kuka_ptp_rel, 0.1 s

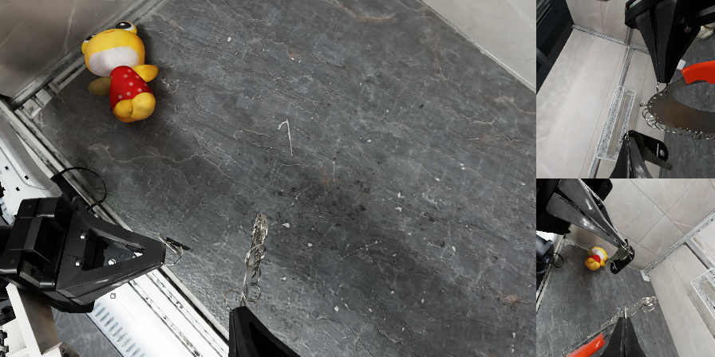R joints 70 49 56 -19 1 -38, 114 -5 359, 35 91 -22, 78 -15 60, 1. L joints -107 31 40 2 -63 83, 97 93 383, 73 -68 6, -16 -25 -95, 2. Camera 145 -2 750, 19 18 -97, 70 -71 0

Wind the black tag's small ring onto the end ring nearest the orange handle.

R: PTP_REL {A1 -0.02, A2 0.03, A3 -0.05, A4 0.07, A5 -0.16, A6 -0.06}
R: GRIP(0.0)
L: PTP_REL {A1 0.92, A2 1.31, A3 0.24, A4 0.29, A5 -0.10, A6 -0.83}
L: GRIP(0.0)
